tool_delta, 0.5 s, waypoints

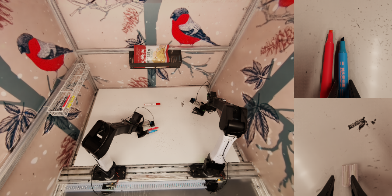R 385 846 552, -40 86 31, 57 -4 82, 28. L -9 864 376, 57 81 13, 22 0 -98, 14. Camera 881, -1 77 64, 100 1 0

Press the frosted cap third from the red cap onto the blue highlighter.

R487494519506497503501 L522495478506506504486
